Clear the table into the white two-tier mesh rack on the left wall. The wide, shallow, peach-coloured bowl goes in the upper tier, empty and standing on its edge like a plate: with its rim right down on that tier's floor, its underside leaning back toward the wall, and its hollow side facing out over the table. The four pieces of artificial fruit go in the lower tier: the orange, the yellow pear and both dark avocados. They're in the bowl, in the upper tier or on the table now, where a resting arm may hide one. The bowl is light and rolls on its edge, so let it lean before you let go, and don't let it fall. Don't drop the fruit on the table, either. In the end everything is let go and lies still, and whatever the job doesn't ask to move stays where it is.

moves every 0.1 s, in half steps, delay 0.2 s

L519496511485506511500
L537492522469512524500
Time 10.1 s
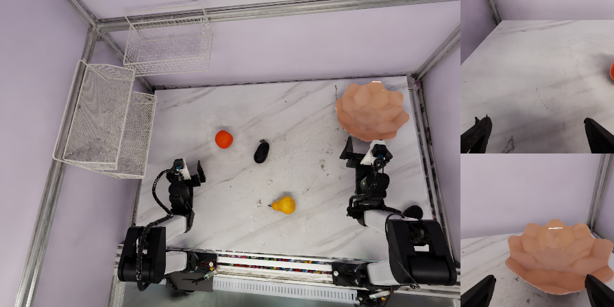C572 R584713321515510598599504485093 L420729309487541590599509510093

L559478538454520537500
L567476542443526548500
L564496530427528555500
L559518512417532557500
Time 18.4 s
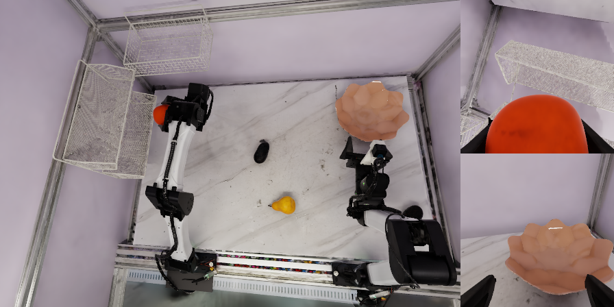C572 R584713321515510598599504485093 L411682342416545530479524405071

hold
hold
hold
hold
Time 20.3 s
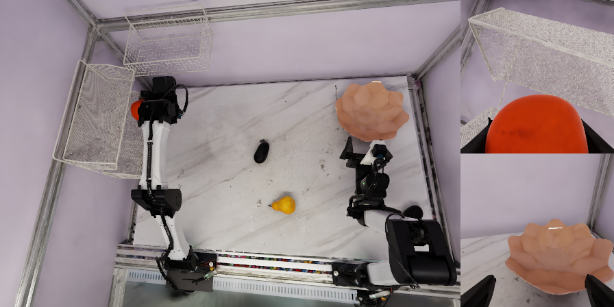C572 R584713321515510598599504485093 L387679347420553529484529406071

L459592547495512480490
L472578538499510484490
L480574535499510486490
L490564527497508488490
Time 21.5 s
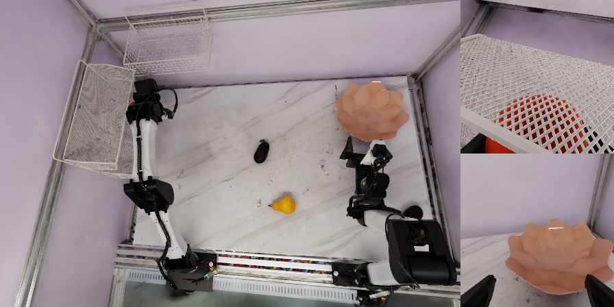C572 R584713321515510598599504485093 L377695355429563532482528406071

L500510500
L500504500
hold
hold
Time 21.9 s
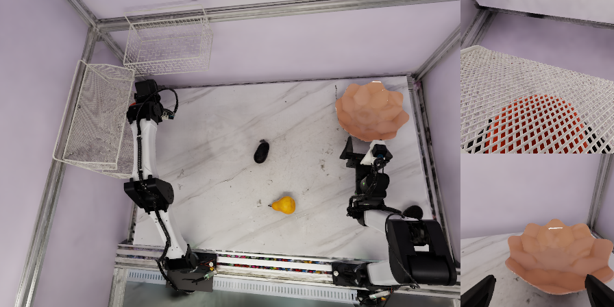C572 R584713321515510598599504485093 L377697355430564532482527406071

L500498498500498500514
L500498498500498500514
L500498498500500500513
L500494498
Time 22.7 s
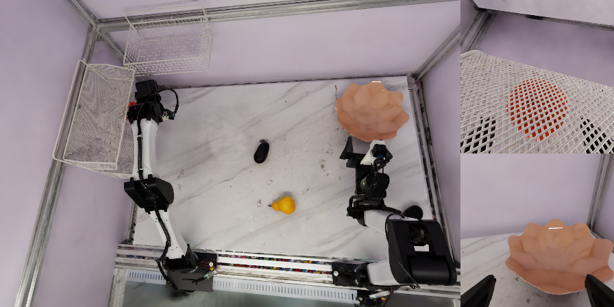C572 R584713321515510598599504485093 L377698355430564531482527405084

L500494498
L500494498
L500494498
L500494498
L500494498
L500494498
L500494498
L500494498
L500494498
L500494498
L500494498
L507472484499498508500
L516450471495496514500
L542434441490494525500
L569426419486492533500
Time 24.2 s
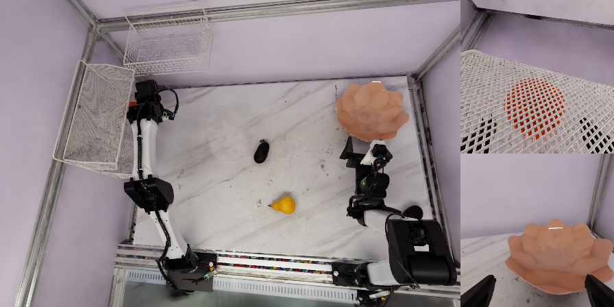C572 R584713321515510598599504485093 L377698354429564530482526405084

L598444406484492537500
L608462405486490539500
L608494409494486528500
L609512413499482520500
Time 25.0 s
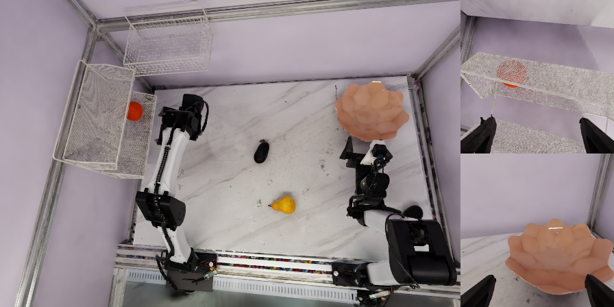C572 R584713321515510598599504485093 L408689332418552523484517403084

L662570464547456425500
L668572465545452419500
L674572467537448417500
L676578469531444416500
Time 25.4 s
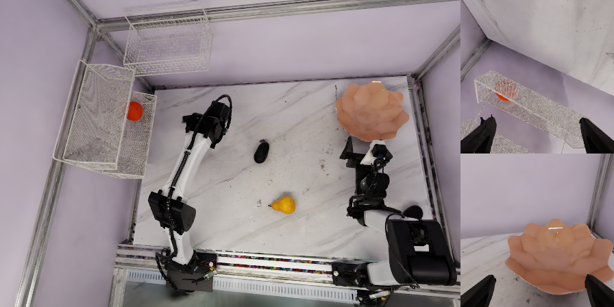C572 R584713321515510598599504485093 L431697327433569527506542409084

L679576473523440416500
L683584474515438419500
L683588476505436422500
L685586474499434422500
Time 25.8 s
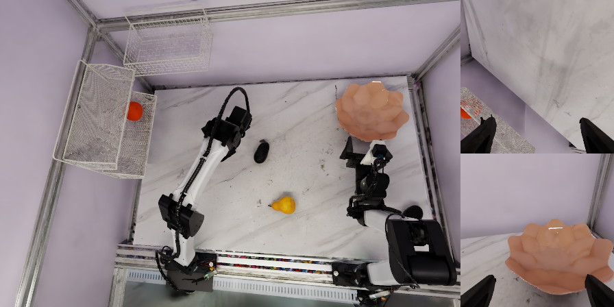C572 R584713321515510598599504485093 L460705321461588528549545426084

L667576477494438430500
L653566478492444438500
L621554484489454453500
L599548488490462463500
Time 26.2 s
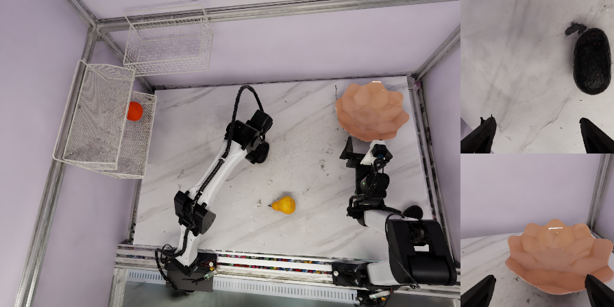C572 R584713321515510598599504485093 L481713318484596522577527442084

L566538494490474477500
L542534495493484486500
L528528496494492494500
L522528497496496496500
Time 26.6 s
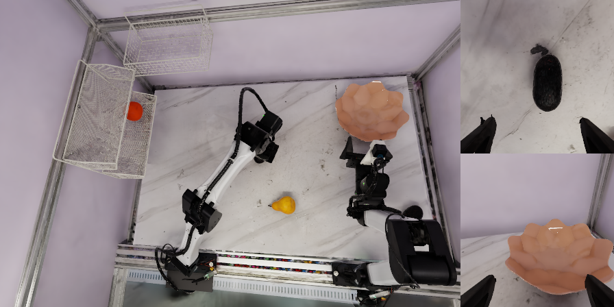C572 R584713321515510598599504485093 L493717316498598518589510455084

L518528497
L518528497
L514528495
L510524495
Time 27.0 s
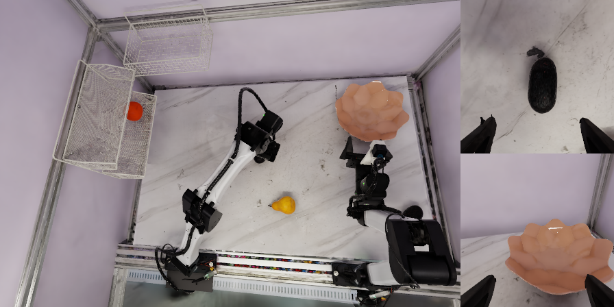C572 R584713321515510598599504485093 L494717316500598518590508458084

L504512498
hold
L498494502
L498494502
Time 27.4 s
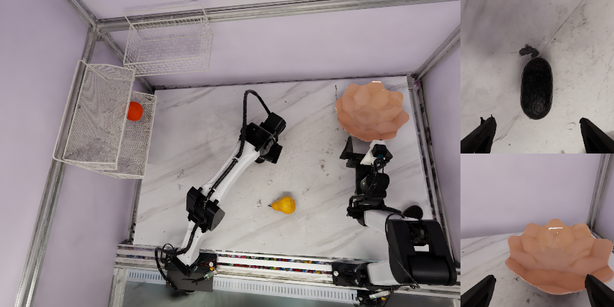C572 R584713321515510598599504485093 L496721316499599516590507458084

L498494500
L498494500
L498494500
L498494500
L498494500
L498494500
L498494500
L498518506500500502490
L499542514498500502490
L499568518496500504494
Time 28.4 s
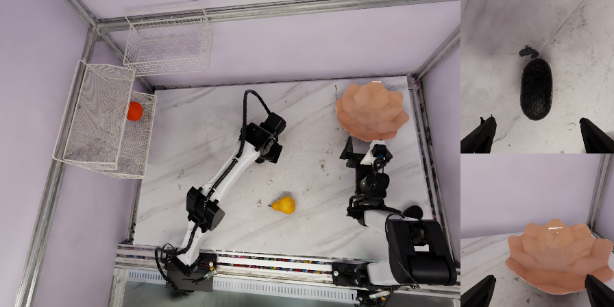C572 R584713321515510598599504485093 L496721316499599516590507458082

L499594518494502506500
L495604514493500508500
L493596512492500506500
L493562512
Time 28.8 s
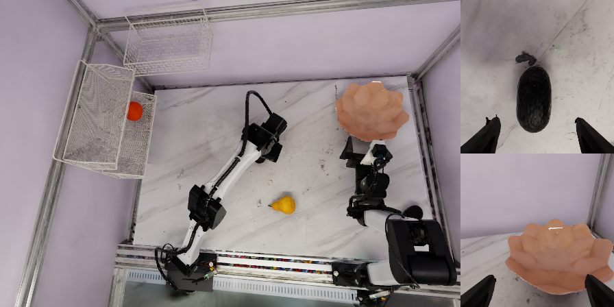C572 R584713321515510598599504485093 L497727317499599515590507458075

L493538512
L493526508
L492526505
L492526503
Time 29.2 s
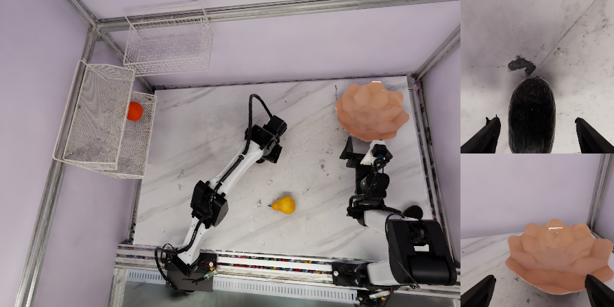C572 R584713321515510598599504485093 L497733318498599514590508458075

L492524501496502504500
L494520500
L496512498
L498504498
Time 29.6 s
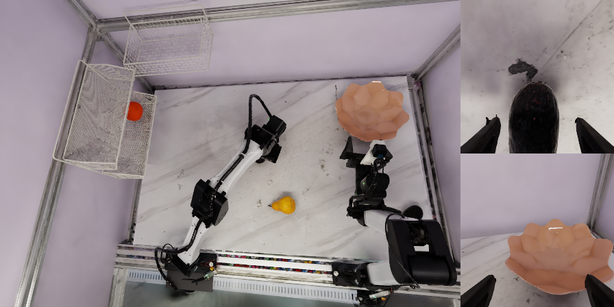C572 R584713321515510598599504485093 L496736319497599513590508457075

hold
hold
L500496502
hold
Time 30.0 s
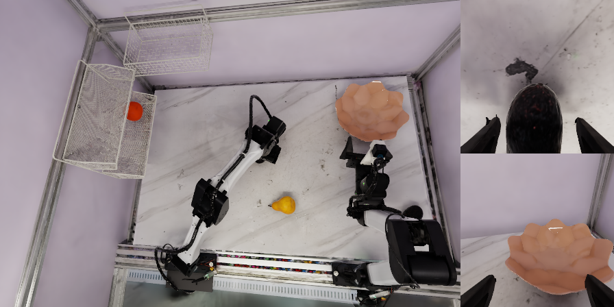C572 R584713321515510598599504485093 L496737319497599513590509457075

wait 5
L500496500500500500460
L500496500500500500460
L500496500500500500460
L502496502500500500460
L502496502500500500460
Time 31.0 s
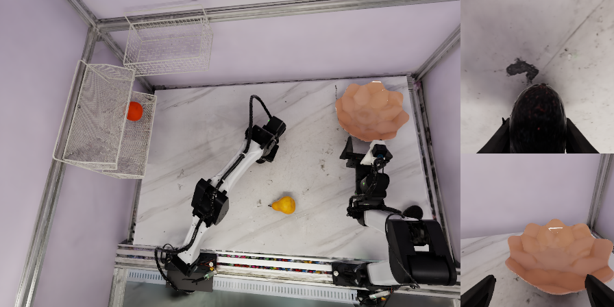C572 R584713321515510598599504485093 L496737319497599513590509457047

L502498502500500500460
L488482499503508508490
L474460498507516516490
L460428499512526525490
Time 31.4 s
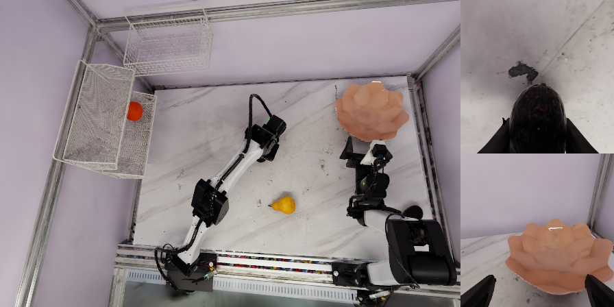C572 R584713321515510598599504485093 L497736319497599514590509457047

L450396501518532531490
L428374507519538539490
L406364508519542543490
L377368512513546553490
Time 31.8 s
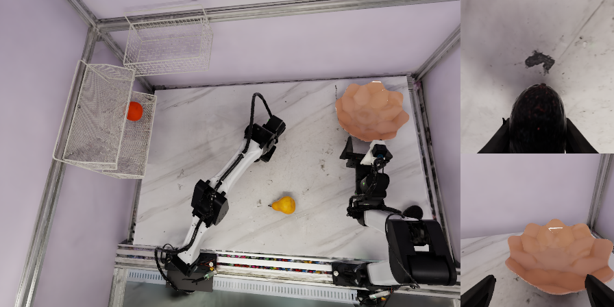C572 R584713321515510598599504485093 L490732319486598516582521447047

L349380514508548562490
L328396513498546570490
L324406511493546575490
L330404511487546577490
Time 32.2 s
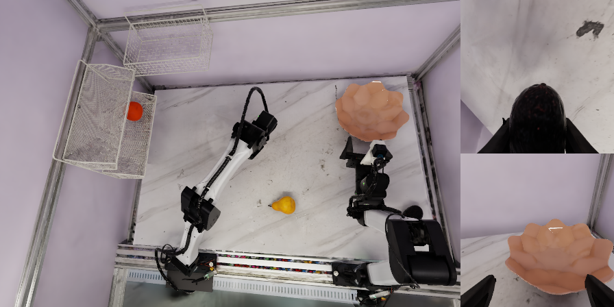C572 R584713321515510598599504485093 L471714322465590528558544432047

L334400509481546577490
L338392510475544578490
L336390510469540578490
L340392508463534579490
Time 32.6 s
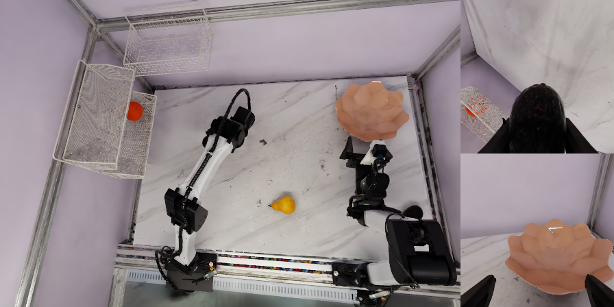C572 R584713321515510598599504485093 L448705325444578529530552420047

L346394506459532579490
L366402503458526571490
L384406501460522563490
L412416504471516550490
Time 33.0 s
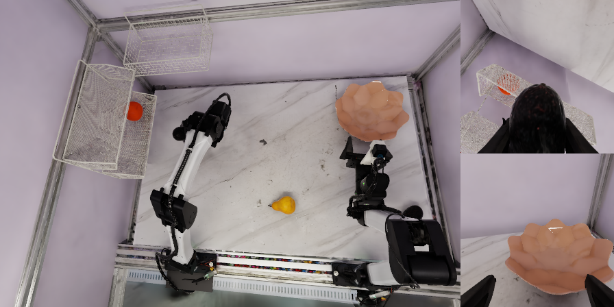C572 R584713321515510598599504485093 L424694328424559526499540408047

L432426502478512539490
L462440498488510527490
L482452493495506516490
L493460490501504510490
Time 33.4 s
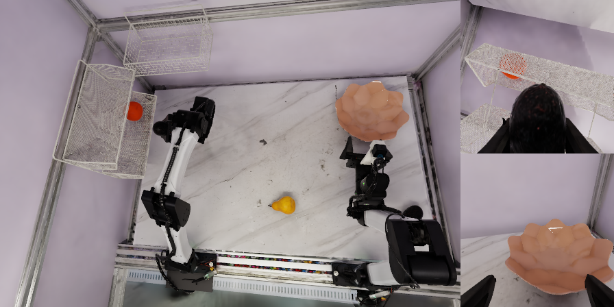C572 R584713321515510598599504485093 L410686331413544523484520403047

L495466490504502506490
L495466490506502504490
L497468490508500503490
L497470490508500503490
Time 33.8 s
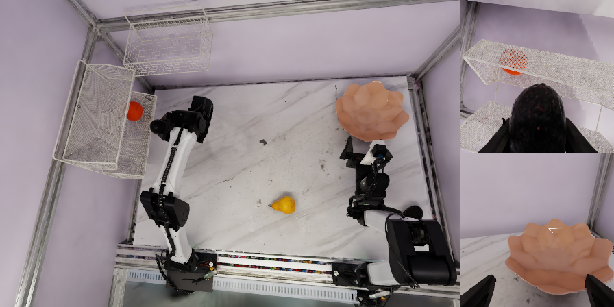C572 R584713321515510598599504485093 L409685331412542524482517403047

L498482494
L500496496
L502504500
L502506502
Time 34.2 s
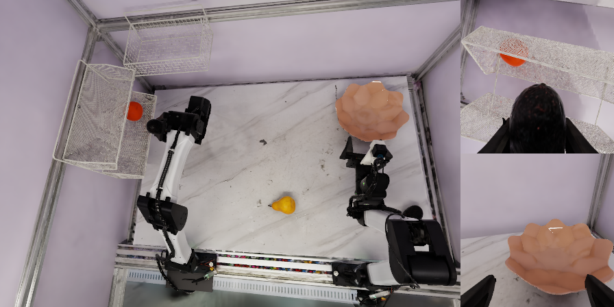C572 R584713321515510598599504485093 L408681329412540525482520404047

L502504502
L502504502
L502504502
L500504502
L500504502
L500504502
L500504502
L475502510494498498490
L451500517490498499490
L422502529486496497490
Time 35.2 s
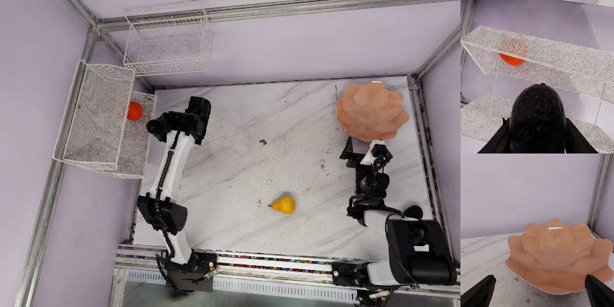C572 R584713321515510598599504485093 L408681329412540525482519404047

L402510538484494495490
L401526544479496489490
L405540548477500485490
L417560545477504477490
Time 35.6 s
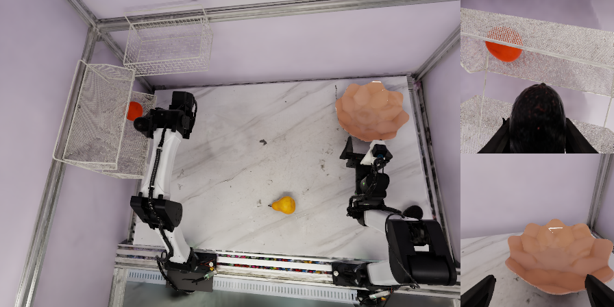C572 R584713321515510598599504485093 L395679332410540519487515402047

L423574543476506471490
L442584538480508465490
L456588535484508463490
L476586526484508465490
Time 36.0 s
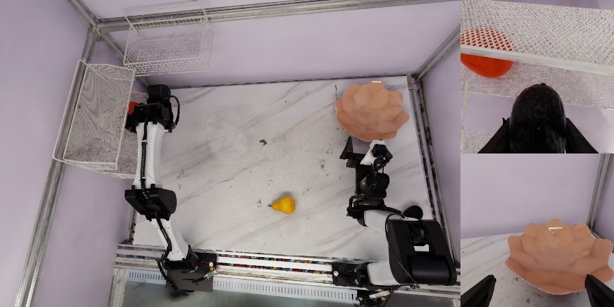C572 R584713321515510598599504485093 L378686338414550511491507401047

L487582521486508467490
L499562512488506475490
L504544506491506481490
L506528504495504486490
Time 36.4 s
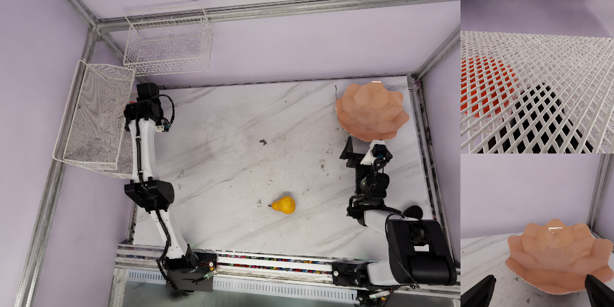C572 R584713321515510598599504485093 L374694341421561510490503401047

L504522504497504490490
L502520504497502492490
L500518504497502492490
L500516502498502494490
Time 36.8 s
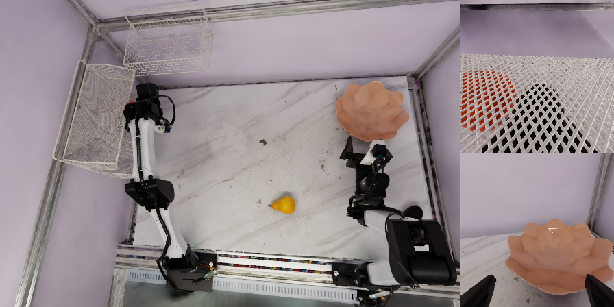C572 R584713321515510598599504485093 L374696341424564509489502401047

L498514502
L498510500
L500510502
L500508502
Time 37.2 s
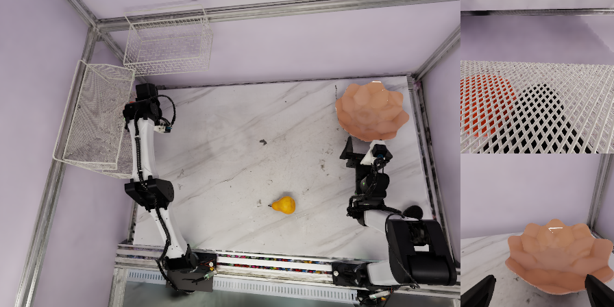C572 R584713321515510598599504485093 L374698341426566510488502401047

L500508502
L500506500
hold
hold
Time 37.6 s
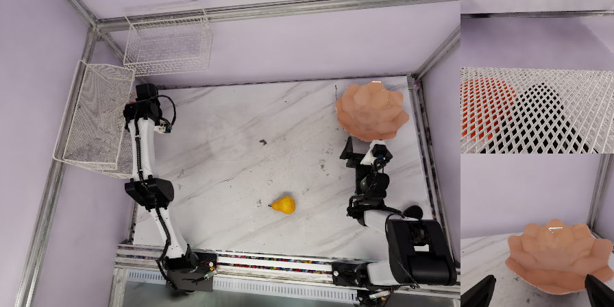C572 R584713321515510598599504485093 L374699341426567509488501401047

L500492500
L500490500
L500490500
L500490500502500500517
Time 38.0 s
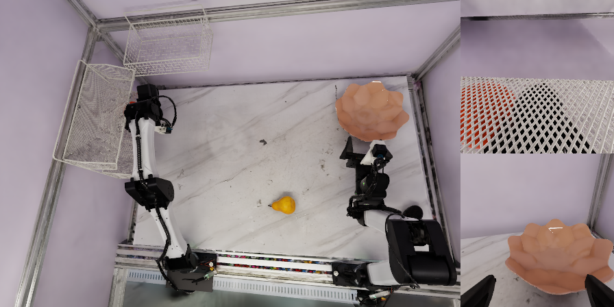C572 R584713321515510598599504485093 L374700341426567509488500401047

L500490500502500500517
L500490500502500500516
L500492500
L500496498
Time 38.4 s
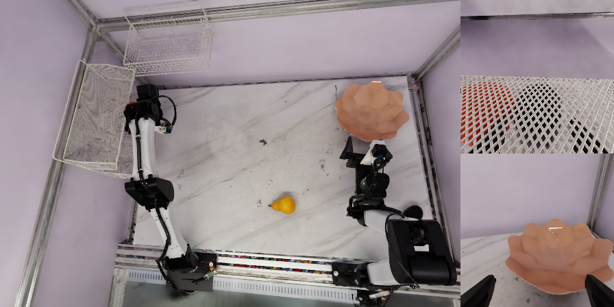C572 R584713321515510598599504485093 L374699341426567509488501401062

hold
hold
hold
hold
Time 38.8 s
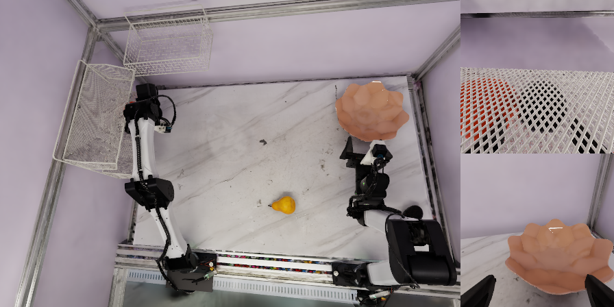C572 R584713321515510598599504485093 L374699341426566510488501401063

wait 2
R509504483490502503481 L514476495502500504500
R518506465480502507481 L527450490507502510500
R535512428461506513490 L561428476513504519500
R550518399447510519500 L590406460522504527500
R560538374427514525500 L617412450532506534500
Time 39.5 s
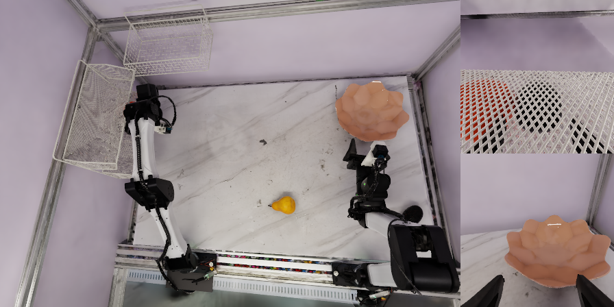C572 R585713318515515598599504484075 L375698340425566509488499401063

R559572356412514530500 L623428452542504537500
R556598342396516533500 L621470444542500525500
R552598334392516535500 L617496444539496514500
R545588325394518535500 L624512438533494490500
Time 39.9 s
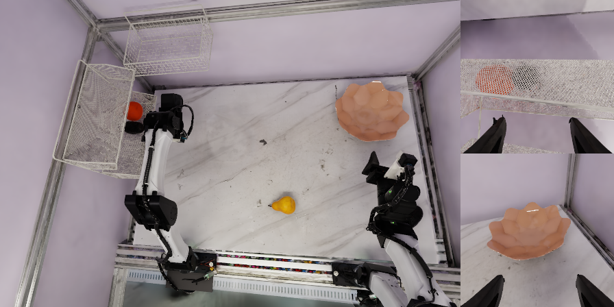C572 R599710298524543587595507470075 L397690329418554519479503402063

R540578317396518533500 L632516427528492472500
R529568324404518528500 L639520415521492459500
R523554334411516526500 L642528405515490449500
R517544359423512521500 L644536399507490447500
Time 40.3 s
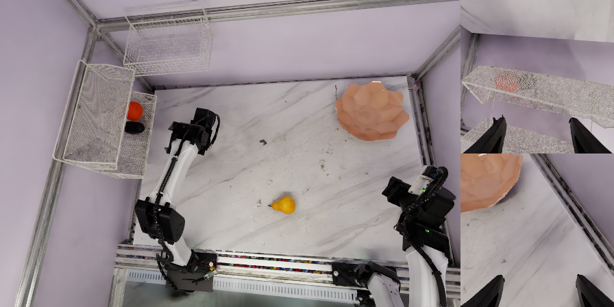C572 R611717278527576560589504455075 L416694322421556526478515404063

R516534375435510516500 L646542399503488446500
R508520405451506511500 L648544396499488446500
R503510428462504506500 L648544396497486446500
R499502454474500504500 L648542398495486446500
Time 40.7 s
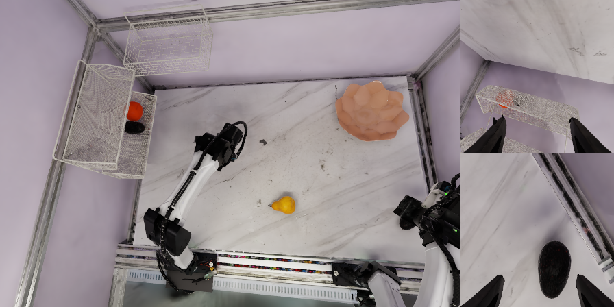C572 R616722259523593528584496446075 L440699309437572529482523404063

R496500470484498503500 L648540398493484446500
R497498480490498503500 L650538400491484448500
R497496484492498503500 L652538400487484451500
R497496486492500501500 L654538402485484451500
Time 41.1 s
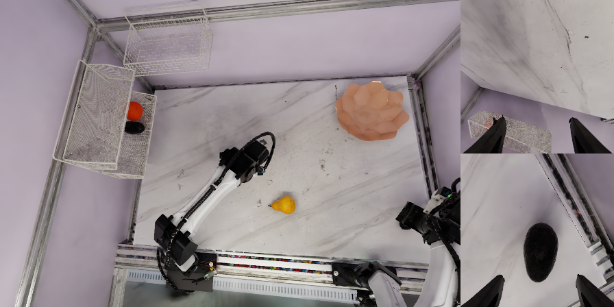C572 R616724253522596518584491446075 L464706295456586526490524403063

R497496488494500500500 L658540408485484451500
R497496492 L663544415483484453500
R498496494 L665544417483484453500
R498496498 L652540426483486457500
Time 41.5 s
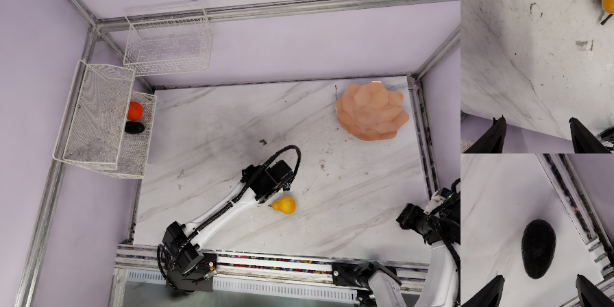C572 R616723252522596516584490446075 L486711280476595519497519402063

L638534433483486461500
L611524449486488469500
L592518460488490475500
L558512474493492484500
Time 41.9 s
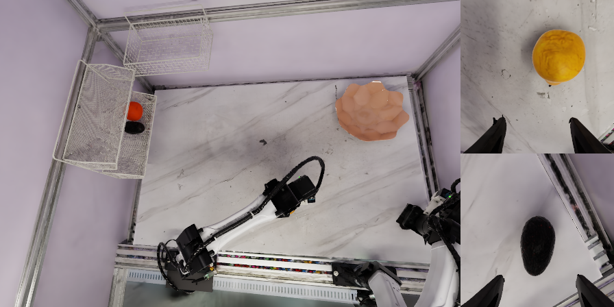C572 R616723251521597515584490446075 L509717268495599510504510401063

L537508486495494490500
L524506492498494494500
L520506495498496496500
L518506493
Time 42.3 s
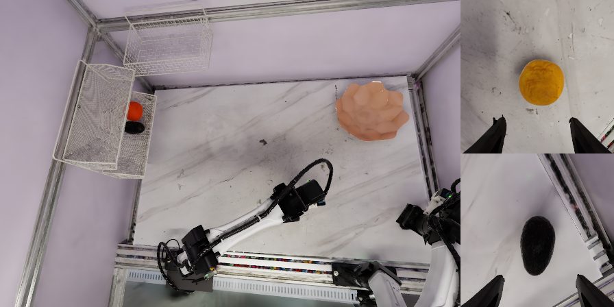C572 R616723251521597515584490446075 L513718266500600508507508401063

L518506493
L514506493
L510504495
L506500498
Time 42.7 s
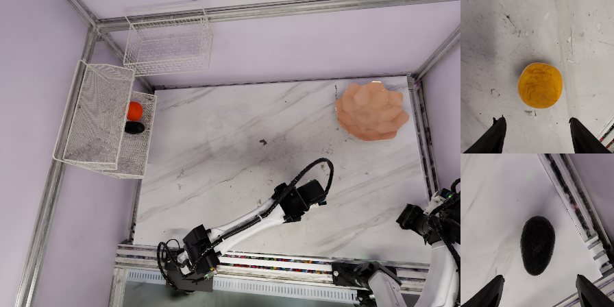C572 R616723251521597515584490446075 L515718266500600507508507401063

hold
hold
hold
hold
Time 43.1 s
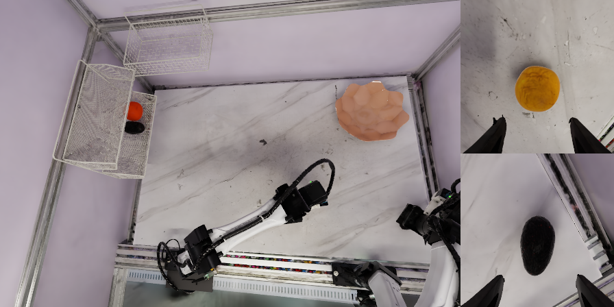C572 R616723251521597515584490446075 L516719265501600507509507401063

hold
R504524506498504500500 L500524502500502498527
R507548512496508500500 L502550504502504498527
R513574513494510500500 L500576504500504500514
R511598511492510503500 L498584506
R512588507494508502500 L503574510
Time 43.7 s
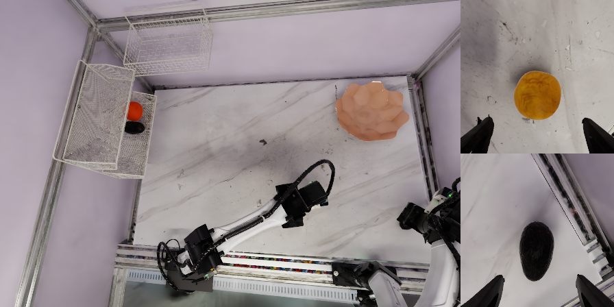C572 R617725253523596515583489445075 L516722265501600507509507401089

R513572509 L503568512
R511544509 L501544510
R504528504 L499526508
R500520498 L496514504
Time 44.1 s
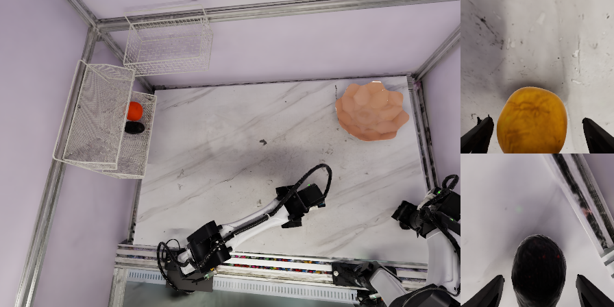C572 R619736254522597511581489443075 L517733265501600507508507401089

R495520490 L490512503
R493522488 L488512501
R491522487494502504500 L488510501
R491520487494502504500 L490504503
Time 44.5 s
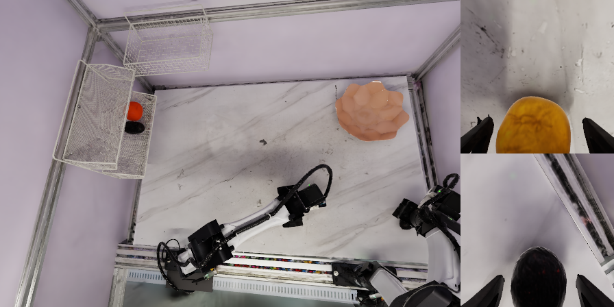C572 R620737256524596514581488442075 L518735266503600508507507401089

R493512490 L492502503
R498504496 L494502502
hold
hold
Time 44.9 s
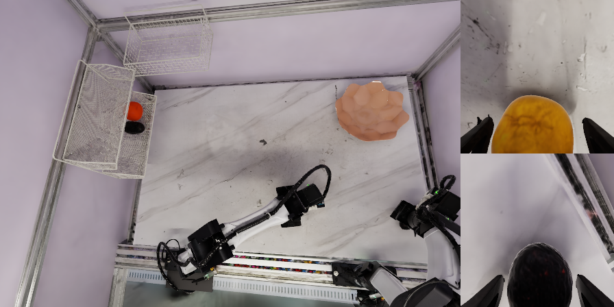C572 R619739254522597511581488442075 L516736266502600507506507400089

hold
R500500500500498500460 L500498500500500498460
R500500500500500500460 L500498500502500498460
R500500500500498500460 L500498500502500498460
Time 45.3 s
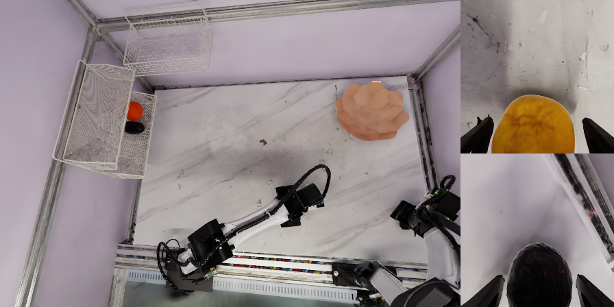C572 R619739254522597511581488442066 L516736266502600507507507400080

R500500500500498500460 L500496500500500498460
R500500500500498500460 L500496500500500500460
R498500500500498500460 L500498500500500500460
R496472498 L500472498
